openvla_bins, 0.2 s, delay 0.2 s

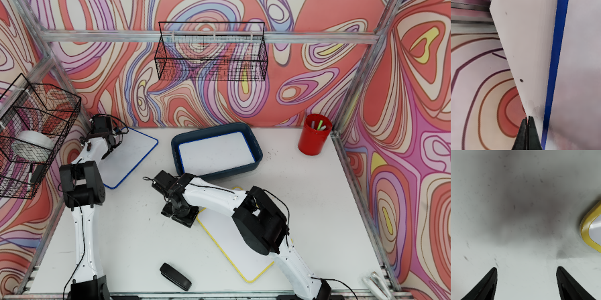R -161 240 911, -21 57 80, 90 42 -7, 63. L -576 -2 1138, -67 15 72, 57 73 38, 0. Camera 883, 0 -65 -76

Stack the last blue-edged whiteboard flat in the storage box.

126 129 127 128 120 115 166 128 130 132 129 128 128 0
